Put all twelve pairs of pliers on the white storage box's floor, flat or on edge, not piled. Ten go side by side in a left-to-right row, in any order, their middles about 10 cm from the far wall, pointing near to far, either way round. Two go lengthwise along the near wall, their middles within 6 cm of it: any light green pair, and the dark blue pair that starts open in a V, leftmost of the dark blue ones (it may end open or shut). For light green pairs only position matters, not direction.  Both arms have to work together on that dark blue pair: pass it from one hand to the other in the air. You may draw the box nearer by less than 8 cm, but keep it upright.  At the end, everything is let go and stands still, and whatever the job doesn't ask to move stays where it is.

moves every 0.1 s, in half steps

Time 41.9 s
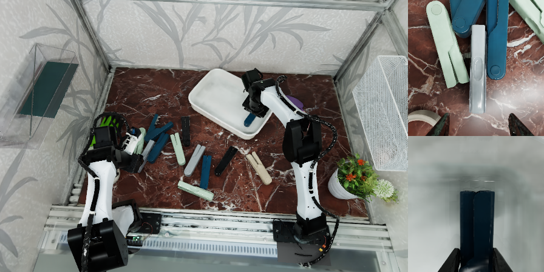C562 R560729404509595531580512441030 L439716339515590540594500465060

R509536487492500496490
R509532487492500496490
R508524492494500498490
R508522494494500498490
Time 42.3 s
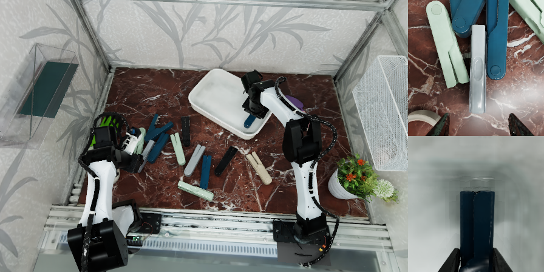C562 R560730403509595530580511441030 L439716339515590540594500465060

R510524493494500498514
R506520492494500498505
R504512492
R502502492496500498495
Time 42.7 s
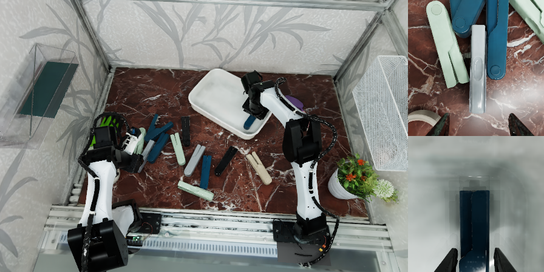C562 R560731403509595529580511441035 L439716339515590540594500465060

R504464494502500502500
R504428494508500504500
R501396488514496505500
R497368484518490507500
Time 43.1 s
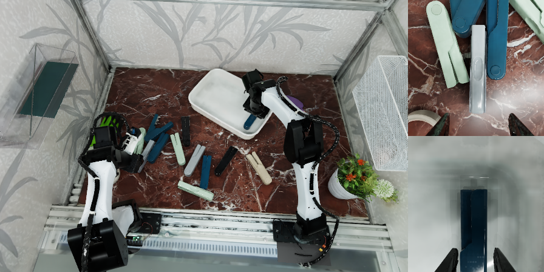C562 R561726402509595531580512441034 L439716339515590540594500465060

R495366442516468505500
R493386404512446501500
R492426354504422498533
R479448337504406498533
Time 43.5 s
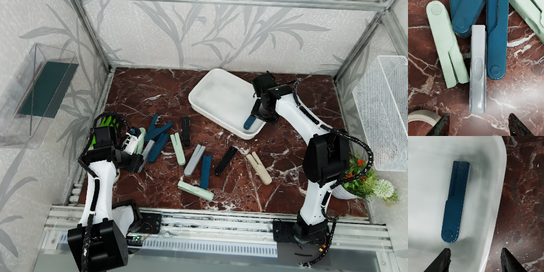C562 R563712384502594534591512461057 L439716339515590540594500465060

R471470329504394498518
R467482330506390500500
R468502344508394500500
R468518354508398500500
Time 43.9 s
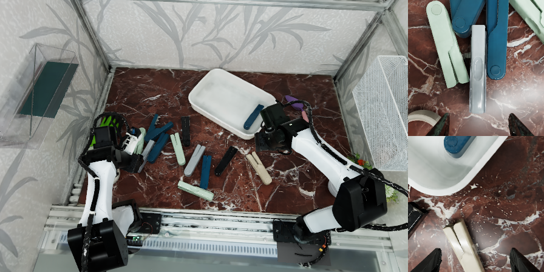C562 R561713353489595530599509510066 L439716339515590540594500465060

R472526395508420502500
R474528429506438504500
R476514471506462506500
R477504491504476506500
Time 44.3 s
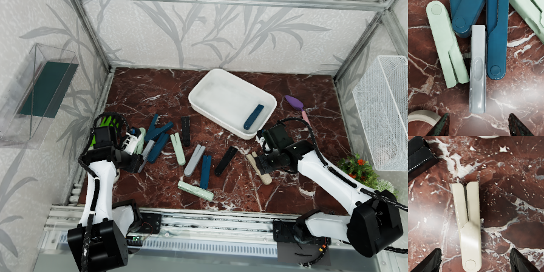C562 R560719339484595525593506537066 L439716339515590540594500465060

R478492503506486508500
R480488503506490508500
R482490501504492508500
R486490499502494508500
